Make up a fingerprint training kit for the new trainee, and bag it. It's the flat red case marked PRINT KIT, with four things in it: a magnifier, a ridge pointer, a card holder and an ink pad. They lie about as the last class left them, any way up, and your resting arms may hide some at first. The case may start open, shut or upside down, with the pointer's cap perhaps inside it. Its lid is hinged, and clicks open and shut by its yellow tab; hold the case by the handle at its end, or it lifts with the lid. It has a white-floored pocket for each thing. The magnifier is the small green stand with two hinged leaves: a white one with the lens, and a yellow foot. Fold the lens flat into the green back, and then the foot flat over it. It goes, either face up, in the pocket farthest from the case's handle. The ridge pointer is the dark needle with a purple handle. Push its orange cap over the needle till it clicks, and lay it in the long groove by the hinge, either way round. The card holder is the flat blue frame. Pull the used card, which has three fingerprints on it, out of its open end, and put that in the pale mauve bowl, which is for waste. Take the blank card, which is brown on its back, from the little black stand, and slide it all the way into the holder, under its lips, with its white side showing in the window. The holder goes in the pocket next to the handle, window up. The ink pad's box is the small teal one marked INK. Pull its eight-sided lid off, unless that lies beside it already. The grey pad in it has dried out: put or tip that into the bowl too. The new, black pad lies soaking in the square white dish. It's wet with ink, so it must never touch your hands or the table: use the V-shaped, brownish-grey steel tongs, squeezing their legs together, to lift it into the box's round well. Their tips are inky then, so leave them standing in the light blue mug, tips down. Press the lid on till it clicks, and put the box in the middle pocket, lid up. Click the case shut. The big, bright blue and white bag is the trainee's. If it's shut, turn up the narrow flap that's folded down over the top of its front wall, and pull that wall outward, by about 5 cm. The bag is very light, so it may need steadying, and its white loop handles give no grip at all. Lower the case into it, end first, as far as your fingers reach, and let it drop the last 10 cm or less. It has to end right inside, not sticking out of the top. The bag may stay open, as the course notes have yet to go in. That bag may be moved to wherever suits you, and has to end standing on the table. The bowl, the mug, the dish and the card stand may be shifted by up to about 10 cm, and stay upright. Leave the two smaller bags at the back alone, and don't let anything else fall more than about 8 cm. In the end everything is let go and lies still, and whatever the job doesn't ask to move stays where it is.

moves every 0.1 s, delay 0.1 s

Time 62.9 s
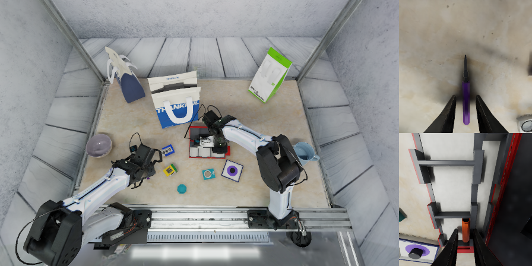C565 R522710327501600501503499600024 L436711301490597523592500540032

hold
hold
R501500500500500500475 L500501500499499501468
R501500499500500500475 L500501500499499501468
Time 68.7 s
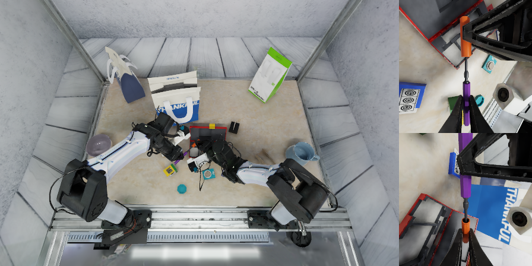C565 R495693330436544563470410531011 L479693312548587489565457437010

R502502500
hold
hold
hold
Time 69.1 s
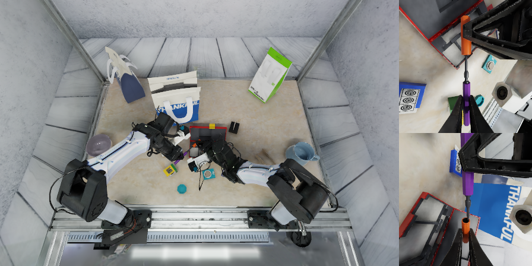C565 R496694330437545563470411533011 L479693312548587489565457437010

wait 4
R500498501
R501497502501499499490
R501497502
R502499502
R503501501
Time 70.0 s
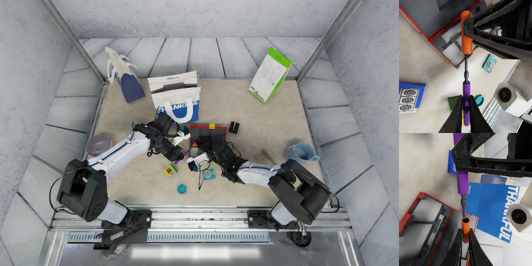C565 R496693330437545564470410533011 L479693312547587489565457438010

R503502501
R502502501
R502502501
R502502501
R501502500
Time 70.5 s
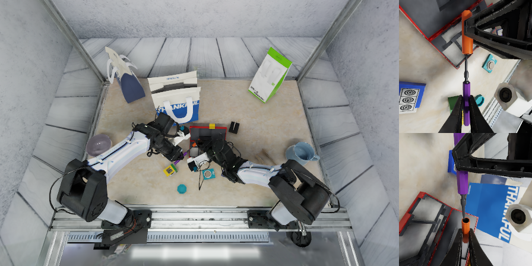C565 R496693330437545563469411532011 L479693312547587489565457438010

R501502500
R501502500
R501502500
R501502500
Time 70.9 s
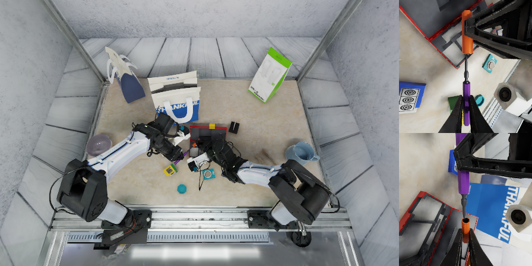C565 R496693330437545563468411532011 L479693312547587489565457438010

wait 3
R500502499
R501502500
R501503500
R501502500
R500502500
R500502499
R500502499
R500502499
R500502499
R500502499
R500502500
R500502499
R500502500
R500502500
R500502500
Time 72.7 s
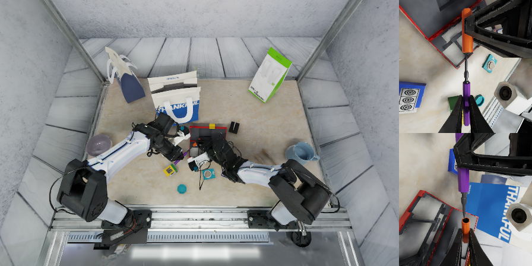C565 R496693330437545563469411532011 L479693312547587489565457438010

hold
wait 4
R499501497
R497501495
R495501494
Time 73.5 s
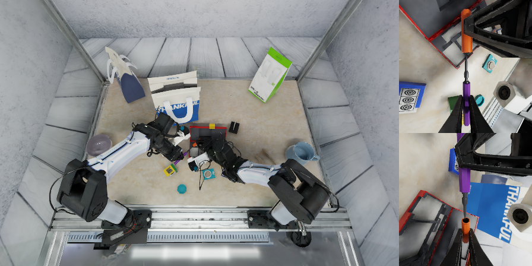C565 R496693330437545563469411532011 L479693312547587489565457438010

R493501492
R491501490
R490500489
R491500489
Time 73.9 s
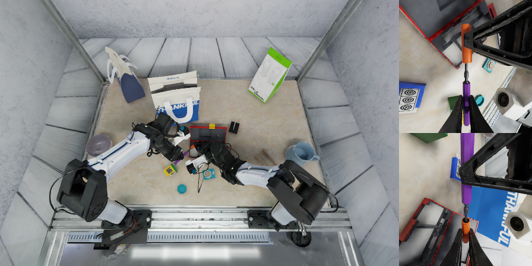C565 R493693327436545562468411531011 L479693312547587489565457438010

R492500491
R496500495
R497500496
R496500496
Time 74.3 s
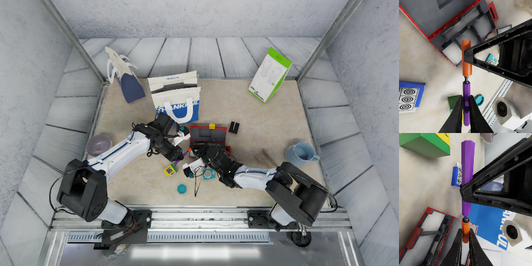C565 R490693324436545562468411531011 L479693311547588489565457438010

R495500495
R494500494
R493500493 L501499502
R492499493 L502499502
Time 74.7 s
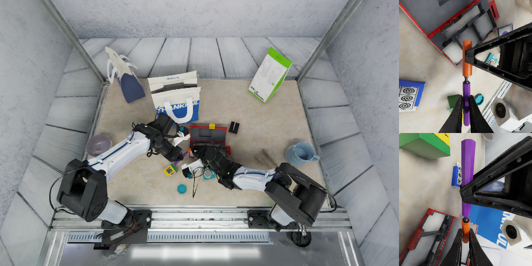C565 R490693324438545564468411531011 L478694311546588488566457438010

R493499494 L502499503
R495499496 L502499503
R496499497 L502499503
R496499497 L502499503
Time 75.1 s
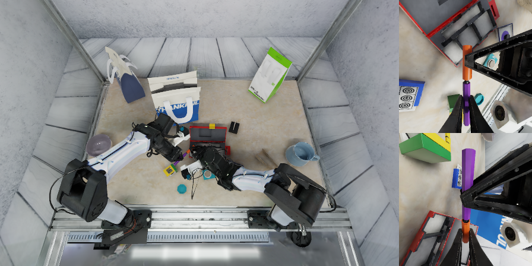C565 R489694323438545564468411531011 L478694311546588488566457438010

R496499497 L502499503
R496499498 L502499503
R497499499 L501499503
L501499502
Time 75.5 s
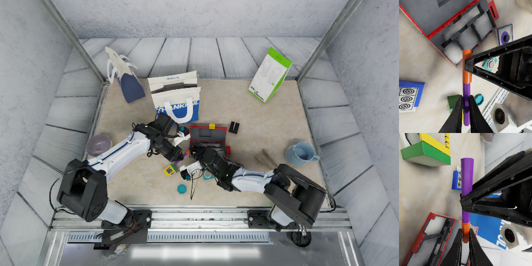C565 R489693322438545564469411532011 L479694311547588488565457438010

L501499502
L501499502
L501499502
L501499502
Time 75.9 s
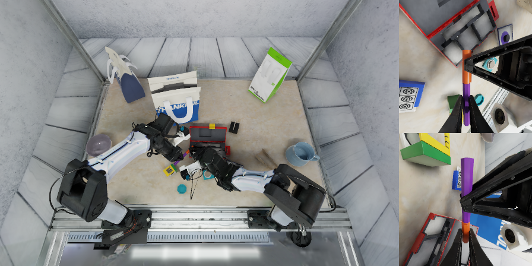C565 R489694322438545564468411532011 L479694311547588488566457438010

L501499501
L501499501
L501499501
L501499501
L501499501
L501499501
L501499501
L501499501
L501499501
L501499501
L502499501
L502499501
hold
R499499500500499500519
R499499500500499500519
R500499500501500500516
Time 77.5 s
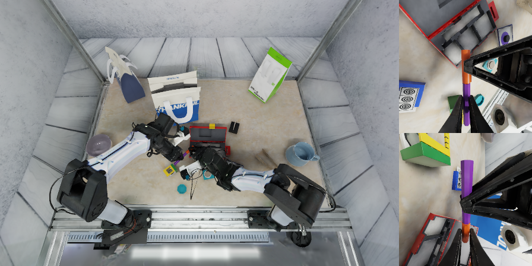C565 R488693322437545563469411532021 L479693312548587490565457437010

R504502501 L496504494497500502491
R505502502501502498500 L493506490495500503491
R506502503501502498500 L493506490495500503491
R506502503 L494506491496500503491
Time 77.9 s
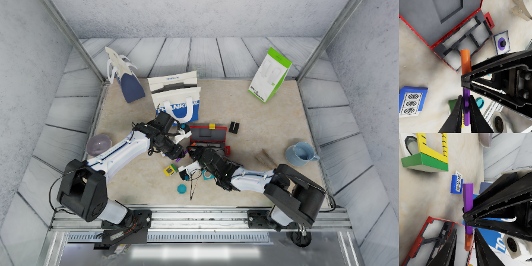C565 R487693321435545562469410532029 L480692313549587491564457436011

R505503502 L495505492497500502491
R510499496 L496505494498500502490
R515495490 L497504496
R520490485 L498502498
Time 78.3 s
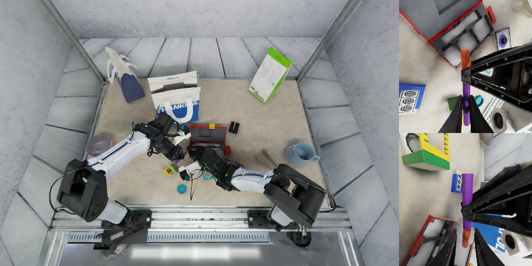C565 R488693321437545563468411532029 L479693312548587489565456437011

R520483483
R513487488 L504485507505506502490
R508496492 L509468513510511504490
R519501493492508502500 L516465523518518506490
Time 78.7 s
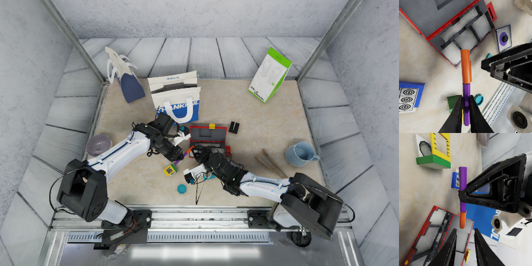C565 R492688317436543564469410530029 L479692312547588488564457436011

R534500491486517505500 L521472527522523508491
R545496490482524509500 L521490526523526511491
R549493491480527511500 L520500526523527513491
R551499491478529511500 L522500529525527513491
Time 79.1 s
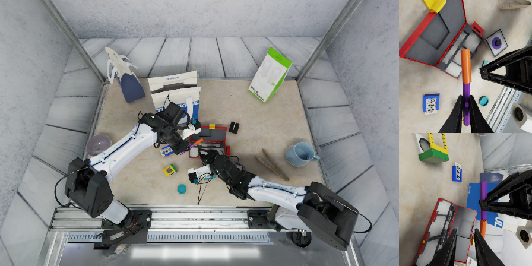C565 R501686315443546568479412542029 L487683318541591496549475416011

R554505490476530510500 L525496531527528512491
R556508489475530510500 L528495532528528512491
R559510490475531509500 L529497532528527512491
R544512492480523506500 L526517530524523510490
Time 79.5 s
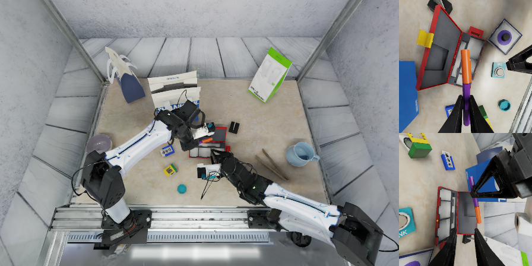C565 R514682313454551573504420559029 L495684325531595507524499403011

R528514493486515502500 L523536528521519508491
R514513495491508500500 L517544524517514506491
R509507497495505500500 L514545519514511505491
R506503499497504501500 L513538516512507502491
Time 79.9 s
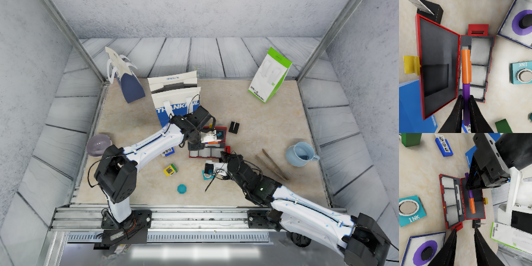C565 R522685311463559572515428567029 L501695329525596516503515401011

R504501499498503501500 L512531516511504500490
R503500500 L510519514509502499490
R502498500 L509509513507501498491
R501497501 L508501511506500498491
